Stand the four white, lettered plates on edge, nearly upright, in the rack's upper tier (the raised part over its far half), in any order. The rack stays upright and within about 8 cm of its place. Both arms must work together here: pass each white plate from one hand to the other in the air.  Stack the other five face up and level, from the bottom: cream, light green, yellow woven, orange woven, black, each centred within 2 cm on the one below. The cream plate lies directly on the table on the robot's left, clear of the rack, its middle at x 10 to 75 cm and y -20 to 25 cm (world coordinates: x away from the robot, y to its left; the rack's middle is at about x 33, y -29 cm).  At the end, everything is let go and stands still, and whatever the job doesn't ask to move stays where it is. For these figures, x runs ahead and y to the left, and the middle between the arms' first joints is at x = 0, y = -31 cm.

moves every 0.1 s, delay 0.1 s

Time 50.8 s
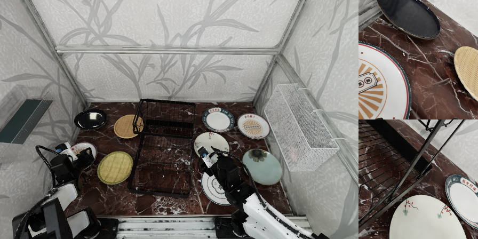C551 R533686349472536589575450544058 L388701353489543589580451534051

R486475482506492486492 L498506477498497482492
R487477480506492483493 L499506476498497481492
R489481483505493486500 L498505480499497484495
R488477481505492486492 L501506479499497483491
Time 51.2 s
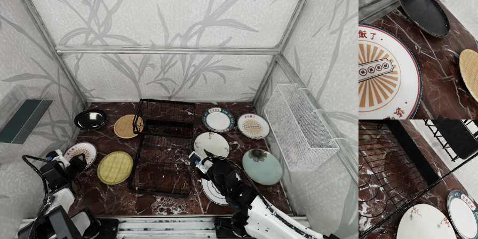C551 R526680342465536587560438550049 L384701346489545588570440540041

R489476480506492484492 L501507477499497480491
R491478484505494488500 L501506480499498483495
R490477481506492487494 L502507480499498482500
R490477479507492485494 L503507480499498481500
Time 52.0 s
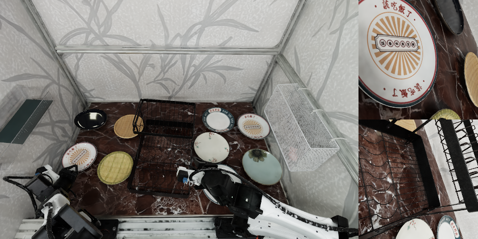C551 R516669329454538580530421554037 L381705334492550586544424548033

R492479481506493487500 L497497489501497484500
R493479480507492485500 L498496488502497483500
R486474471509488483500 L493497484501495480500
R486473470509487482500 L493499483501495480500
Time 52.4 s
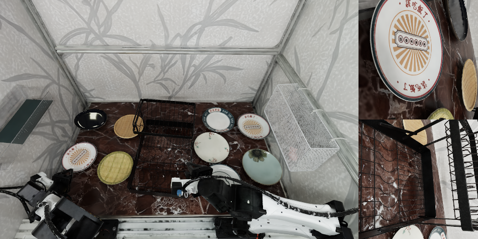C551 R510663321448541575511416553037 L378705329493552585527419551033

R496481482508493487500 L500498490502499485500
R499484486508495488500 L503499494502500487500
R500487486508495488500 L504499497502500488500
R497482483507494489500 L500499498502499488500
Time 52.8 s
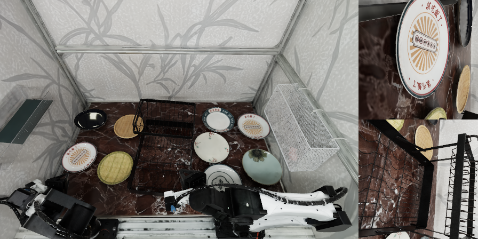C551 R505659313445544571491413548037 L376706326496553585511416553033

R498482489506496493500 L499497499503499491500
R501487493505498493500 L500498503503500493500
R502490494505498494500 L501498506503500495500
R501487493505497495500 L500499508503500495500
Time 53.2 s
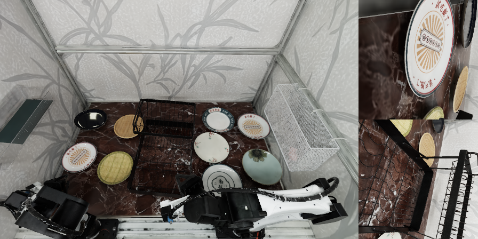C551 R502656308444547568479412543037 L376708325499554584504416554033

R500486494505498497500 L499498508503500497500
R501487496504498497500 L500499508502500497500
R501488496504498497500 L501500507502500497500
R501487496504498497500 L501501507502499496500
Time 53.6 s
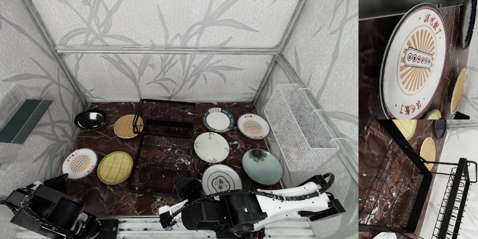C551 R501655305443548567473412540037 L375708327499553585502415553033

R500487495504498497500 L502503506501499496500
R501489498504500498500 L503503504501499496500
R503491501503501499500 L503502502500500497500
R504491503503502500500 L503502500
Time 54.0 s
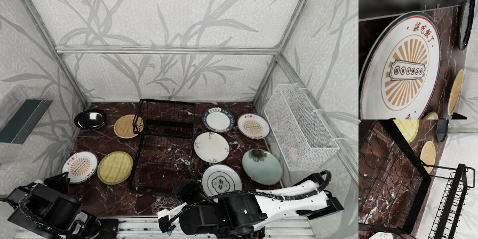C551 R500653303443549566469413538037 L375709329500552586500414552033

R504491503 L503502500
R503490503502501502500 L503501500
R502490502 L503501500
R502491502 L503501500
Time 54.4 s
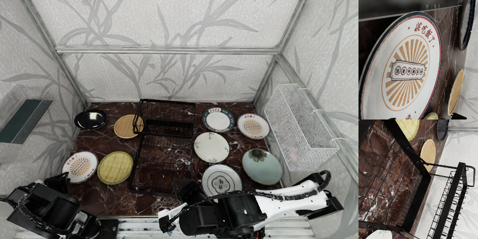C551 R500653303443549567468413537037 L375709329500552586500414552033

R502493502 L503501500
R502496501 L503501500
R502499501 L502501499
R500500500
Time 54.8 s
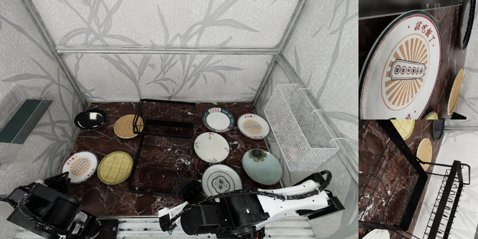C551 R501651303443547568470412536037 L375709329500552586499414552033

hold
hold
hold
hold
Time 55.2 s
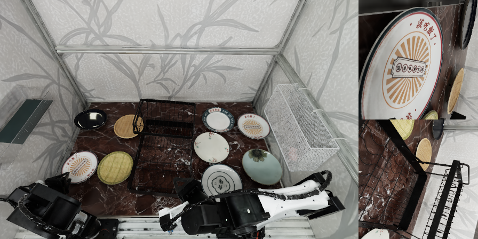C551 R501651303443547568470412536037 L376709329501552585498415552033

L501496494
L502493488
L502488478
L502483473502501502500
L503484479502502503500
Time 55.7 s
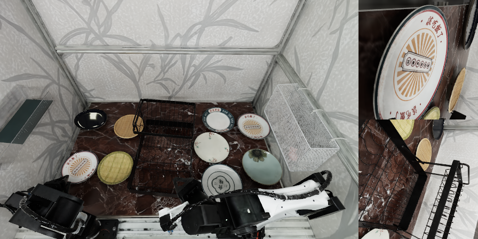C551 R501651303443547568470412536037 L376709324500554584495416554033

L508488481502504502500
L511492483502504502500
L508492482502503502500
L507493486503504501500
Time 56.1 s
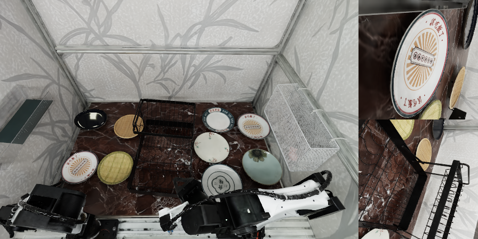C551 R501651303443547568470412536037 L376707317498554584496416554033

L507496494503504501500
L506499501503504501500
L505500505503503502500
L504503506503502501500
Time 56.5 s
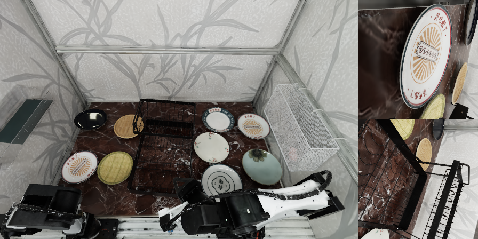C551 R501651303443547568470412536037 L377707314500554584497416554033

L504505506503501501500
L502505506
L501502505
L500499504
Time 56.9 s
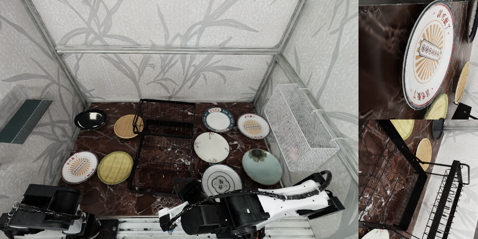C551 R501651303443547568470412536037 L378709314500554584499416554033

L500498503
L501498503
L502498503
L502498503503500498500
